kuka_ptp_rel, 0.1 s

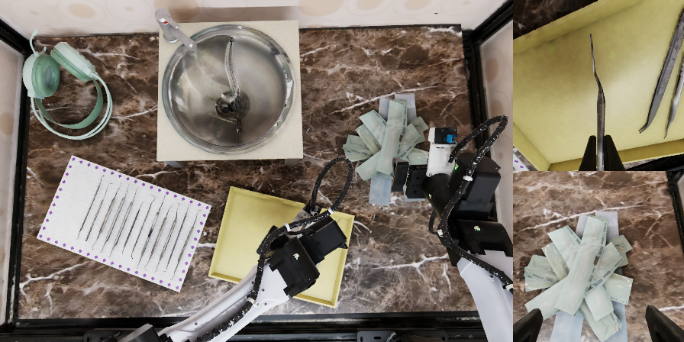R joints -5 89 54 -16 -3 -5, 401 -332 115, 63 0 -78, 1 -100 1, 94. L joints -58 122 98 -65 -2 -25, 221 -42 69, 4 1 -100, -56 -83 -3, 5. Camera 282 2 885, 13 1 -99, -1 -100 -2

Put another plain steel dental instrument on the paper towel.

L: PTP_REL {A1 1.43, A2 -2.18, A3 -3.28, A4 1.05, A5 0.16, A6 0.86}
L: GRIP(0.0)
